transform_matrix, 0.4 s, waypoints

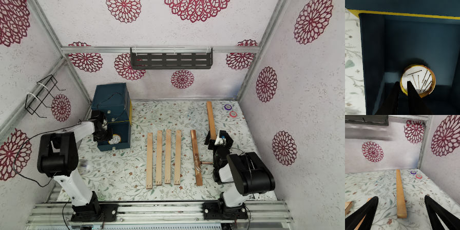R 350 -316 143, 98 -18 -7, -18 -98 1, 94. L 391 336 42, 29 3 -96, 17 -98 2, 15. Camera -111 -55 872, 64 -1 -77, -1 -100 0
right matrix: 0.073 -0.177 0.982 0.350 0.000 -0.984 -0.178 -0.316 0.997 0.013 -0.072 0.143; gripper: 0.094
left matrix: 0.943 0.172 0.286 0.391 0.170 -0.985 0.033 0.336 0.287 0.017 -0.958 0.042; gripper: 0.015

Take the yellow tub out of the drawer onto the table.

right matrix: 0.072 -0.177 0.982 0.350 0.000 -0.984 -0.178 -0.316 0.997 0.013 -0.071 0.143
left matrix: 0.940 0.202 0.274 0.389 0.194 -0.979 0.057 0.340 0.280 0.000 -0.960 0.038
